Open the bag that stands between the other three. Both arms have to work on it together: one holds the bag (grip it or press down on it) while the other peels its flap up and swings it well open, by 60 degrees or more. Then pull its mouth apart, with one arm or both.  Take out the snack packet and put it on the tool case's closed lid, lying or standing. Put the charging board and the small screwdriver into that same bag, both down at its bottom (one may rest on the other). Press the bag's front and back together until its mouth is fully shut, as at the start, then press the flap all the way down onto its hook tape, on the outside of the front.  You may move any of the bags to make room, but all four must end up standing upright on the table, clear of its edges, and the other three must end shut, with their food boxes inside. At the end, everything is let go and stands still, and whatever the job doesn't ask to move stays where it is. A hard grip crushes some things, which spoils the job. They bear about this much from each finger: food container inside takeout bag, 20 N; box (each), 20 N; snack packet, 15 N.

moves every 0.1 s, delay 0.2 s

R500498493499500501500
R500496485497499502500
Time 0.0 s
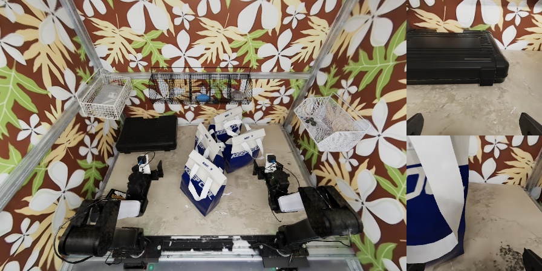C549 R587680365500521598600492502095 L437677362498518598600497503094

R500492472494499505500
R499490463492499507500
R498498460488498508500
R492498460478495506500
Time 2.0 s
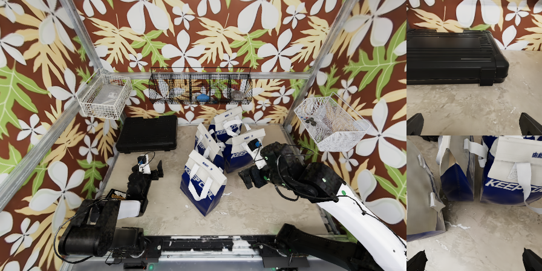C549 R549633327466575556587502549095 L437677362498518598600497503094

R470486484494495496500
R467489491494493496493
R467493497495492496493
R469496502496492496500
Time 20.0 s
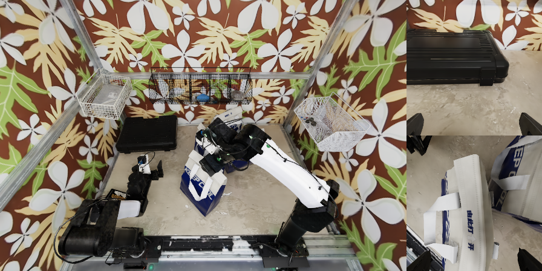C549 R513634335466590529570503571085 L437677362498518598600497503094

R499504501
R498509503499501499500
R495520506498501497500
R492530509496501496500
R493528508497500496500
R493527507498500498500
R494522505
R495518504
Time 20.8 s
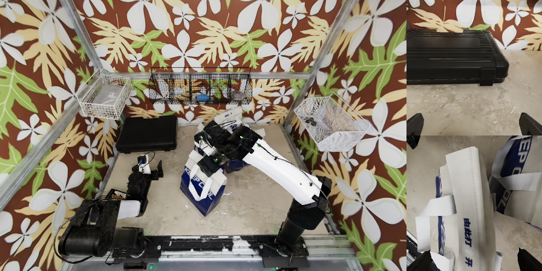C549 R512641337471592526571502571085 L437677362498518598600497503094

R495514504501500502500
R496508504
R496507503
R498506502501500502500
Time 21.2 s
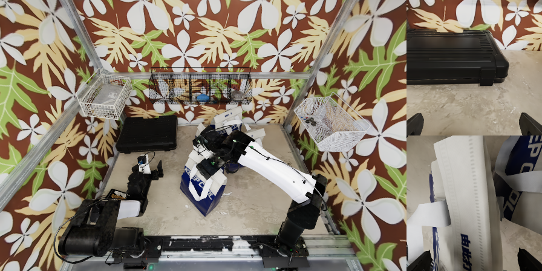C549 R511648338472593525571502571085 L437677362498518598600497503094

R498505501
R499505501
R499507501
R500505500
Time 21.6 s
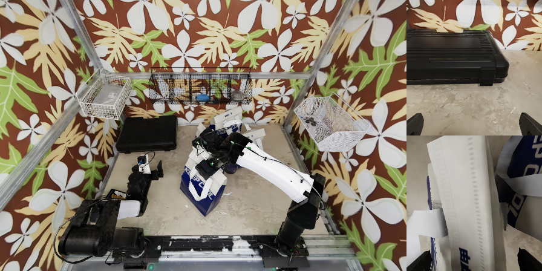C549 R510651339472593525571503571085 L437677362498518598600497503094

hold
R500498499
R501497499501500501495
R501497499501500501495
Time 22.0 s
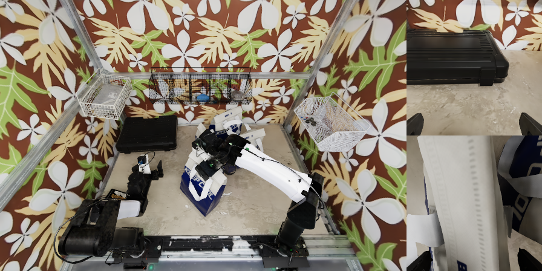C549 R510653339472593524571503571085 L437677362498518598600497503094

R502497498501500501492
R502497498501500501492
R501496499501500501492
R500497500501500501492
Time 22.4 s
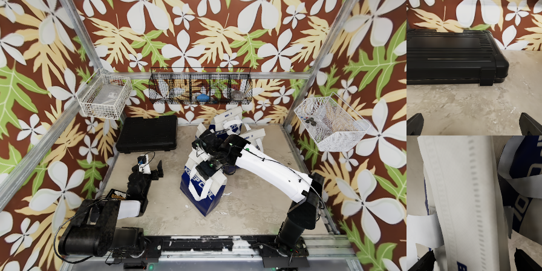C549 R510653339472593525571503571077 L437677362498518598600497503094

R499499500500500500492
R499500500500500500492
R500500500500500500492
R500500500500500500492
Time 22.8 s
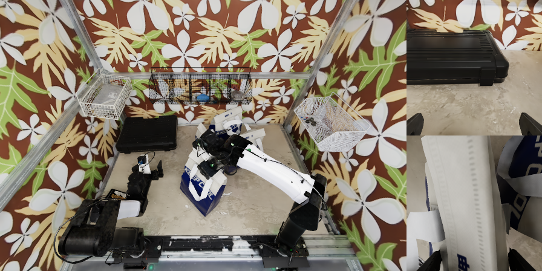C549 R510652339471592525571503571065 L437677362498518598600497503094

R500500500500500500492
R500501500500500499492
R500501501500500499495
R501502501500500499495
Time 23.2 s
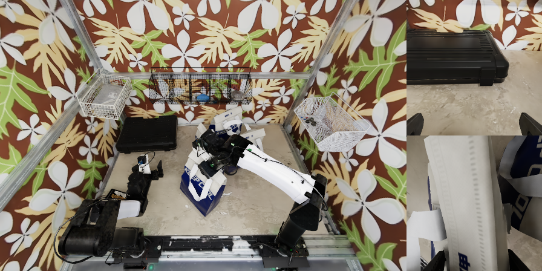C549 R510652338470592525570504571059 L437677362498518598600497503094

R501502502500501498506
R501502501
R501502501
R501502502
R501502502
R501502502
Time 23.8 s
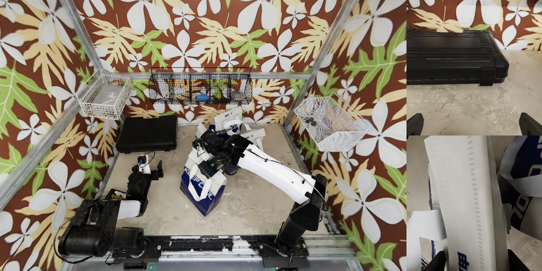C549 R510652338469592524570504571058 L437677362498518598600497503094

R501503502
R502503501
R502503501
R502503501
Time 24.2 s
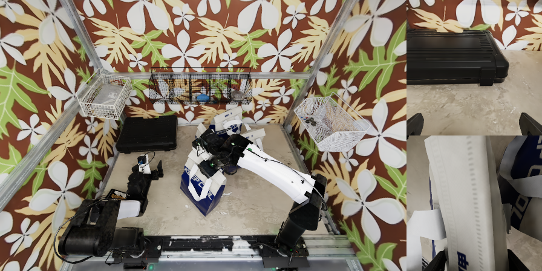C549 R510652338470592524570504571058 L437677362498518598600497503094

R502503502
R502503501
R501503501
R501503501
R502503501
R502503501
R501503501
R501502501
R502502501
R502502501
R501502501
R501502501
R501502501
R501502501
R501502501
R501500501
R500498500
R499492499
R499487499
R500488499
R502489499
R502491497
R501490497
